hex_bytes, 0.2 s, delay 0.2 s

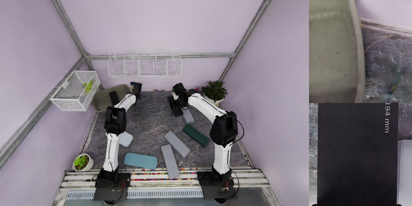R 162 664 515, -10 91 40, 97 0 24, 68. L -198 705 665, -34 67 66, 93 15 33, 53. Camera 795, 0 77 63, 100 1 0

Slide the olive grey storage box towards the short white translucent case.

8608DB8367E180D85BB4F7FF7F88088068087FE6B0
